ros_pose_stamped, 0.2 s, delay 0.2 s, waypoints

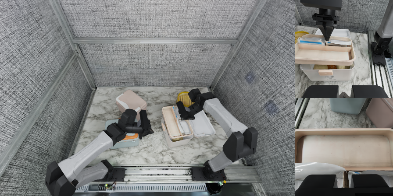R 287 -171 171, -3 55 -83, 97 20 9, 1. L 180 37 219, 15 -89 -43, -98 -17 2, 0. Camera -121 66 900, 63 -1 -77, -1 -100 0
right_pose: {position: {x: 0.2871, y: -0.1714, z: 0.1714}, orientation: {x: -0.594, y: -0.751, z: -0.214, w: 0.192}}
right_gripper: {position: 0.0008}
left_pose: {position: {x: 0.1799, y: 0.0368, z: 0.2185}, orientation: {x: 0.651, y: -0.540, z: 0.404, w: 0.348}}
left_gripper: {position: 0.0000}

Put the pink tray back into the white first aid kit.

right_pose: {position: {x: 0.2867, y: -0.1722, z: 0.1670}, orientation: {x: -0.596, y: -0.752, z: -0.208, w: 0.191}}
right_gripper: {position: 0.0000}
left_pose: {position: {x: 0.1798, y: 0.0367, z: 0.2182}, orientation: {x: 0.650, y: -0.540, z: 0.407, w: 0.347}}
